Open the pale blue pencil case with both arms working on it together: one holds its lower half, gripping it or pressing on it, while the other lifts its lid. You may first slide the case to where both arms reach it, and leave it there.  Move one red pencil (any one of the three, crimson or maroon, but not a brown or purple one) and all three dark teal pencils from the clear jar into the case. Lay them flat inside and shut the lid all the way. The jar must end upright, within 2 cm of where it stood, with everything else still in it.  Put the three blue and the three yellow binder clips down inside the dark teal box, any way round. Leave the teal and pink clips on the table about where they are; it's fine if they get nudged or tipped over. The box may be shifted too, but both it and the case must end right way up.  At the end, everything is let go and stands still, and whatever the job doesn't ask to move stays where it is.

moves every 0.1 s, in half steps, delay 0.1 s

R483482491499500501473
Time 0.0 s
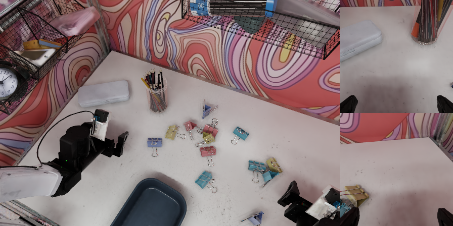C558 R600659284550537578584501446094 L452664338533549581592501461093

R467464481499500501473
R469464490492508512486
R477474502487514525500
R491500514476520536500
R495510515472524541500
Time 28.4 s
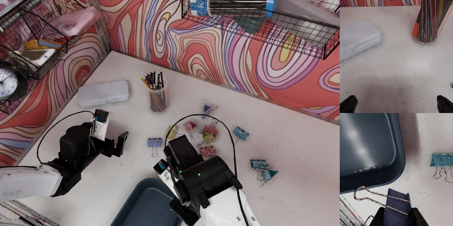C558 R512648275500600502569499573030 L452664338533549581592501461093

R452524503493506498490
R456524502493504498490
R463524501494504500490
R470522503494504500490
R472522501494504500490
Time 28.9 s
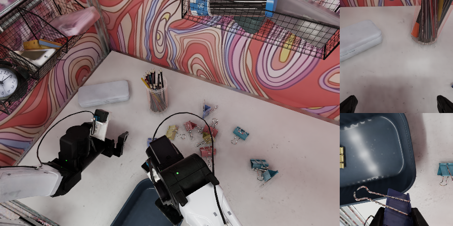C558 R505649275500600501570499572030 L452664338533549581592501461093

R470522503494502500490
R472524501494502500490
R472524501493502498490
R476522500494502500490
R482522500494502500490
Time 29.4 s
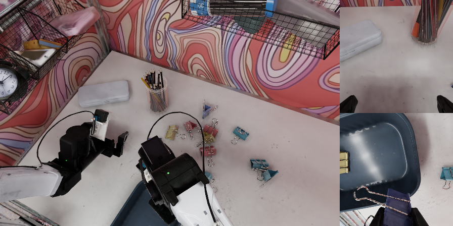C558 R502649276500600501570499571030 L452664338533549581592501461093

R487520498494502500490
R489520499494502500490
R489520499494502500490
R489520499
R489518499
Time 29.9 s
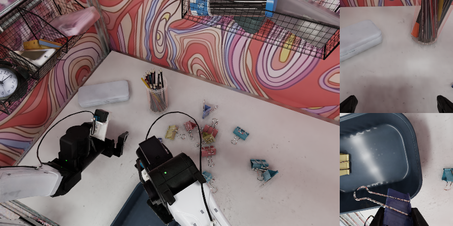C558 R501650276500600500571500571030 L452664338533549581592501461093

R492512500
R496502501
R497498503
R500498503
hold
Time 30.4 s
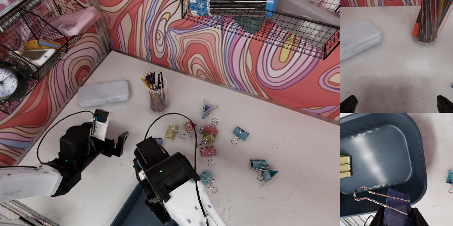C558 R500652275500600498571501570030 L452664338533549581592501461093

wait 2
R501530501
R501554501
R501572499
R501556499
R498548504
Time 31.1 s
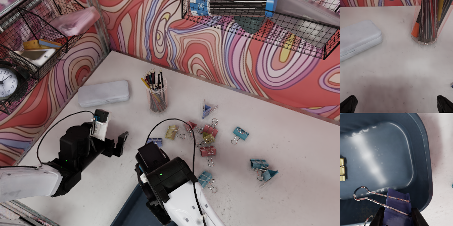C558 R500659275501600498571501570030 L452664338533549581592501461093

R498542504
R500544500
R501542499
R501538499
R503534497
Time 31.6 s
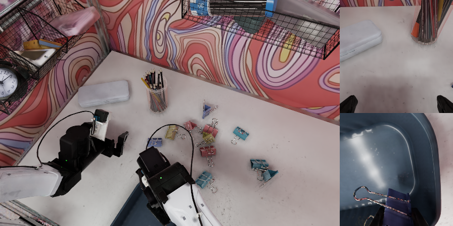C558 R499665276500600499571501571030 L452664338533549581592501461093

R503532494
R503532494
R503534494
R505528493
R506522492
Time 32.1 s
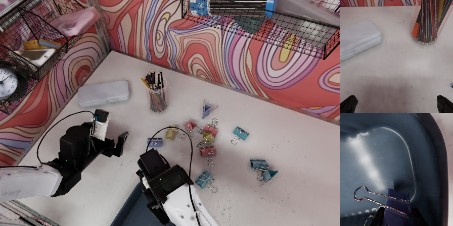C558 R499668276499600500571500571030 L452664338533549581592501461093

R505516493
R505514493
R506514492
R506512492
R505508493
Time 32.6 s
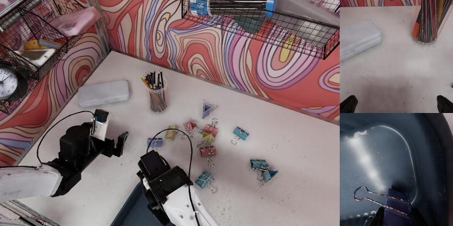C558 R500670276500600499571501571030 L452664338533549581592501461093

R501504499
hold
hold
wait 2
R500498500500500500514
R500496500500500500514
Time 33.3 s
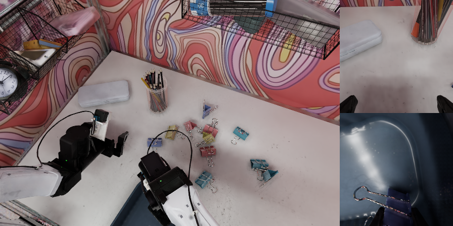C558 R500671275500600499571501570031 L452664338533549581592501461093

R503452503500500500510
R503410506
R513398529507508499500
R525408545514518498500
R544440555519528494500
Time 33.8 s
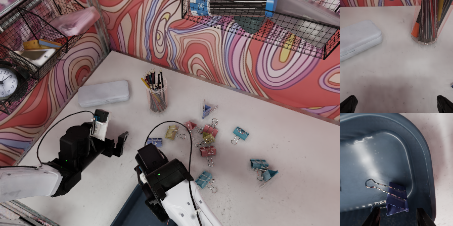C558 R498662278499600501572500570043 L452664338533549581592501461093

R559460568523536490500
R561468582529540490500
R556470592533540492500
R542476576529530493500
R540482580529530493500
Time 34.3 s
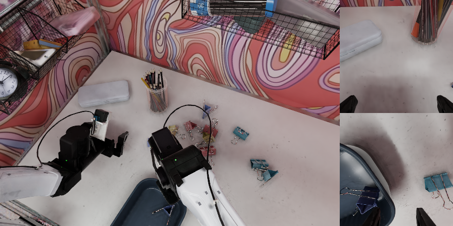C558 R507657289504599511584491553043 L452664338533549581592501461093

R541484587530532492500
R534484577527528494500
R541482584529530493500
R547478587531534493500
R539478578529528493500
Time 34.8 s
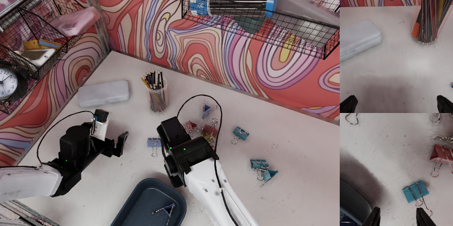C558 R513657300510597521591483537043 L452664338533549581592501461093

R544478581531532493500
R547480587533534492500
R537478574529528493500
R540482574530532492500
R540484569530534492500
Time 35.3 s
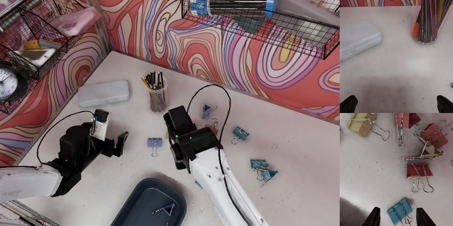C558 R519657312517593531595476518043 L452664338533549581592501461093

R535482563529530493500
R535488557527526494500
R533490551524522494500
R532492550524520494500
R529496547522518494500
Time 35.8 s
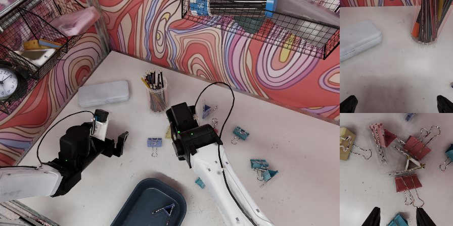C558 R523659319524590537596473503043 L452664338533549581592501461093

R528494542519516494500
R525490539519514494500
R524488538519512494500
R524484538519512494500
R524484538517512495500
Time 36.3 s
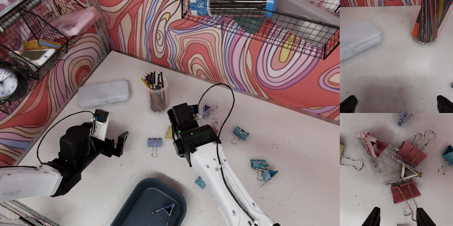C558 R525662322527588540596472496043 L452664338533549581592501461093

R524486532514512495500
R520482528514510495500
R517478525514508495500
R516476523513506496500
R514476522513506496500
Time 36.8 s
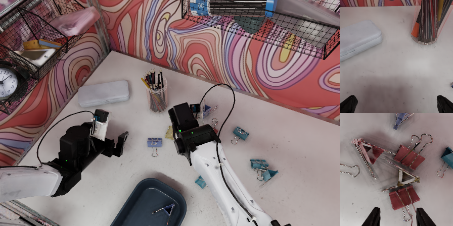C558 R526663324529587541596472493043 L452664338533549581592501461093

R516476521512506495500
R515478519510504496500
R511482515509504498500
R505492509
R500496503
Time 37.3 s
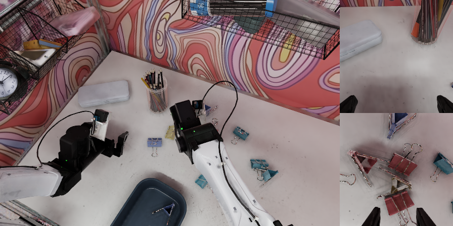C558 R528660327531584544595470489043 L452664338533549581592501461093

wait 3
R497502497
hold
hold
R505516506505494490505
R514530512511490479505
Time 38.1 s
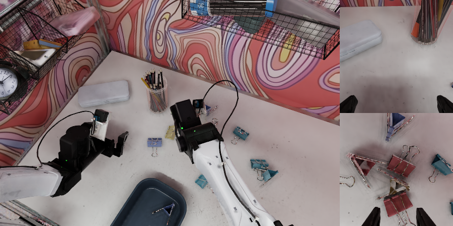C558 R528660327532583545595470488044 L452664338533549581592501461093

R520542517508490479500
R522534521508492485500
R517516531509494492500
R510518520505494493500
R517532509497496494500
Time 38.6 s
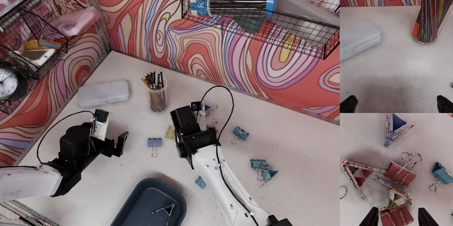C558 R530664331536578551593465489047 L452664338533549581592501461093

R517534506495498494500
R518536505495498494500
R517534506496498496500
R514526509
R514524509
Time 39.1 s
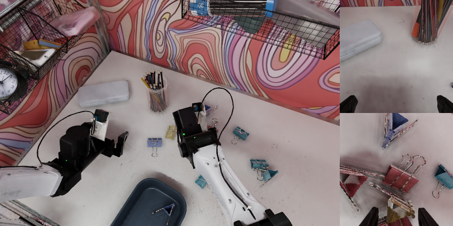C558 R531668332536578551592463490047 L452664338533549581592501461093

R512522508
R510520505
R507516502
R506510500
R504510502
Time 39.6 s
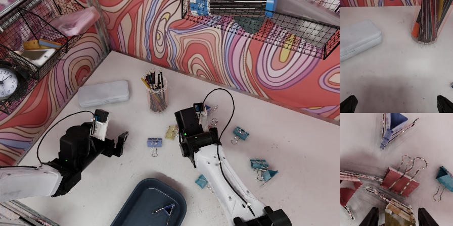C558 R532670333537578551592463489047 L452664338533549581592501461093

R506510500
R506510500
R504508499
R501506499
R499504499
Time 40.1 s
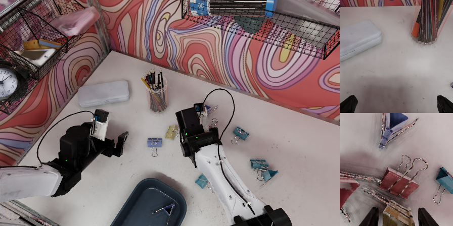C558 R533671334537578551592462491047 L452664338533549581592501461093

R499504499
R499504499
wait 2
R499502499499500501473
R499502499497500500473
R499502499497500500486
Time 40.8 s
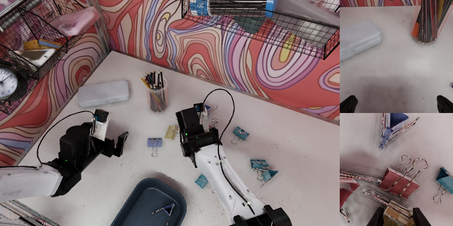C558 R533671334537578551592462491032 L452664338533549581592501461093

R497502497499498501491
R497502497497498500491
R497502497497498500491
hold
hold
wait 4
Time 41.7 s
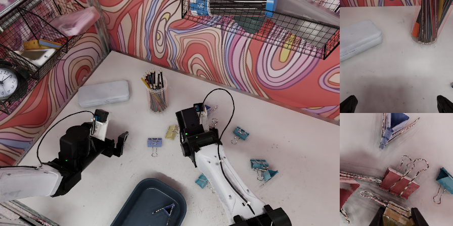C558 R533671334537578551592462491030 L452664338533549581592501461093

hold
hold
R501460499
R501418499
R495380494
R488354489506502500490
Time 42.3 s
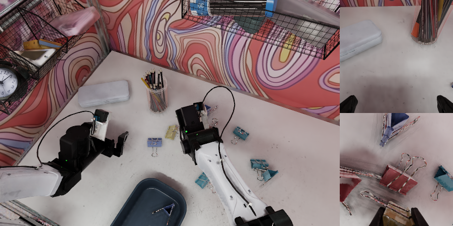C558 R533668333537580548592462493030 L452664338533549581592501461093

R475380463507498499490
R460404441507494499490
R450424430508492500490
R442430433513492502490
R445434439517494504490
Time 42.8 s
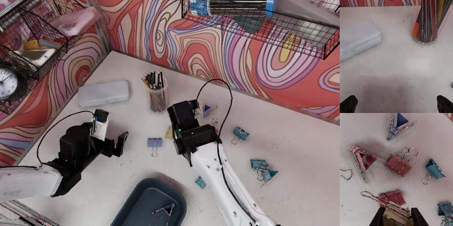C558 R527657324535582546592460501030 L452664338533549581592501461093

R452438447520498504490
R450438448522498504490
R449436449524498505490
R452436449524498505490
R450434451525498507490
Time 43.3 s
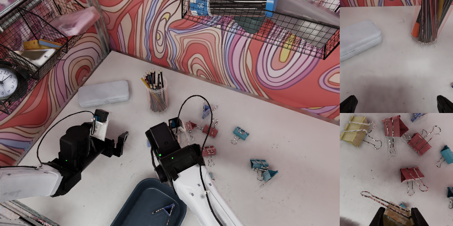C558 R515657310531583547591460509030 L452664338533549581592501461093

R452436449525500507490
R454440450524500505490
R453444448522500507490
R455448447521500505490
R460448450521500505490
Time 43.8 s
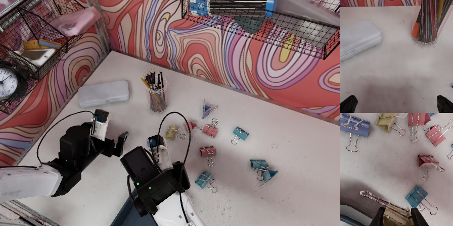C558 R503655297527582550591461515030 L452664338533549581592501461093

R476448468521502505490
R484452474518504505490
R490458477518504505490
R490460477518504505490
R487462474515502505490
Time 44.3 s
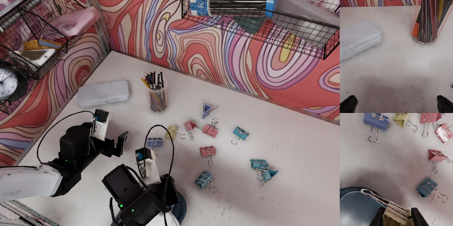C558 R497655290525581553590461517030 L452664338533549581592501461093

R487464480515502505490
R492462485515504505490
R495462488515504505490
R496460490515504505490
R498460489515504505490
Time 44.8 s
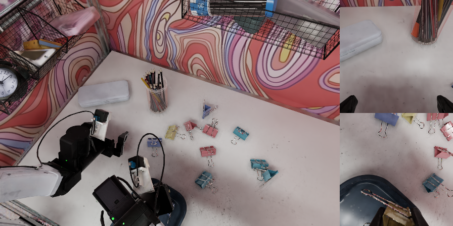C558 R493656286524581553590461519030 L452664338533549581592501461093

R499460490515504505490
R503458494515506505490
R504456499515506505490
R507454502515506505490
R507454502517504504490
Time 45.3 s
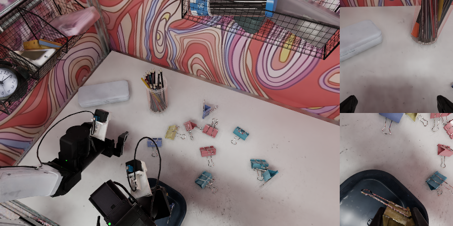C558 R492656284524581553590461520030 L452664338533549581592501461093

R506454503517504504490
R506454503518504505490
R504458504515504505490
R503470506513504505490
R500486506506502503490
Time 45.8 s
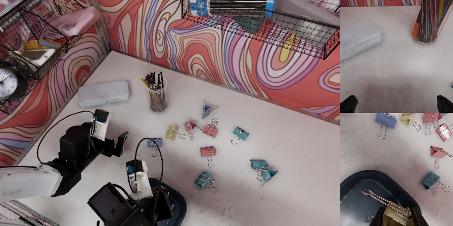C558 R493651283523579557591461516030 L452664338533549581592501461093

hold
R499506501
R500506500
R500506500
R500506500
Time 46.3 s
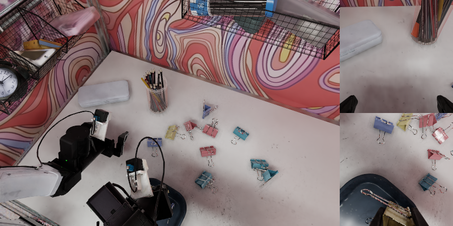C558 R493650284523577559591462515030 L452664338533549581592501461093

R500504500
R500504500
R500504500
R500504500
R500504500
R499504499
R499504499
R499504499
R499504499
R499504499
hold
R500508500500516500490
R500514500500532500490
R499540501501534499490
R501556499503528497490
R507556493502520496490
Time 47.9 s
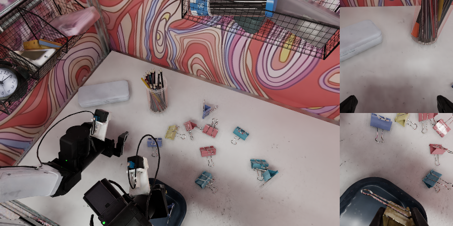C558 R491654285528579555593463506030 L452664338533549581592501461093

R509550498504514496490
R507544499504508496490
R506544500504506496490
R504538502504504496490
R503532503507504496490
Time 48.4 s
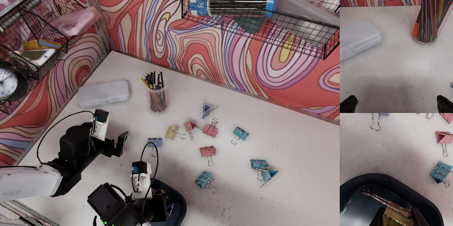C558 R492663284531579552593463501030 L452664338533549581592501461093

R504528502507504496490
R504526502507504496490
R504526502504502496490
R503526500504502496490
R503524500503502494490
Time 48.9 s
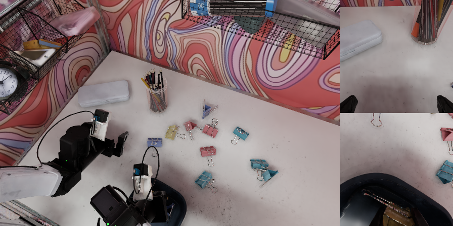C558 R492667284531579553593464500030 L452664338533549581592501461093

R503518500503502494490
R504514499503502494490
R504510499503502494490
R504508499503502494490
R506510497503502494490
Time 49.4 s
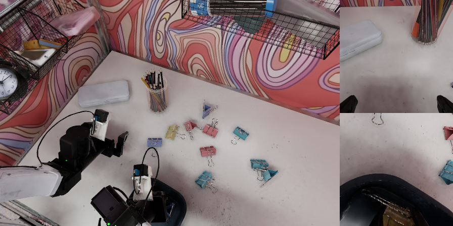C558 R492668284531579553593464500030 L452664338533549581592501461093

R504508499503502494490
R504506499
hold
hold
hold
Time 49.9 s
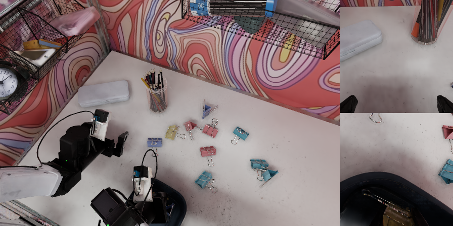C558 R492670284533578554592461499030 L452664338533549581592501461093

hold
hold
R500498500500500500514 L491482478500500500473
R500496500500500500514 L481464455500500500473
R500494500500500500510 L475454439500500500486
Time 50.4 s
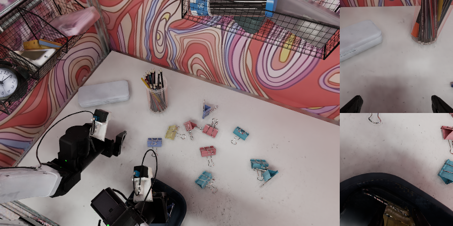C558 R493669284534577554592461498038 L451662337533548581592501461074

R500464500 L493468450491498502500
R501436499 L513498464478494506500
R499406501 L527518473470492508500
R496408504 L519512485477492507500
R514402498498500510500 L519506491476486506500
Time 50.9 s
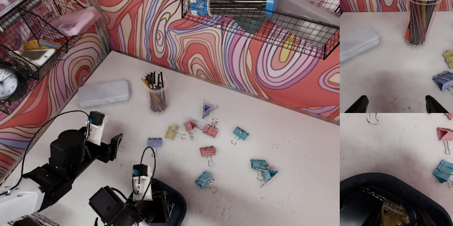C558 R493666284535577553591459499043 L454654330533550580592500461067

R539400489492500512500 L523508490473480506500
R549402488489500515500 L533506489470480506500
R566422483485500519500 L533512489469478507500
R582452477479498522500 L526518487467476508500
R589476468475496523500 L529520484466476510500
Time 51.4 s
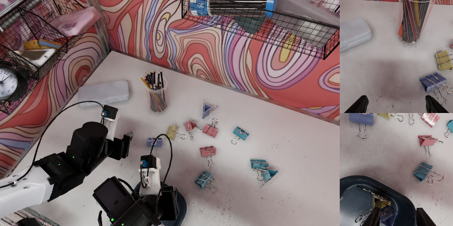C558 R500651283531580551594465497043 L462652329527561574595497468067

R556484476479494519500 L515518484474482510500
R546480480486490523500 L515516484474482510500
R550478481489488526500 L516518482474480510500
R565476473490486531500 L532514485471480510500
R547470490496490528500 L521510484477482507500
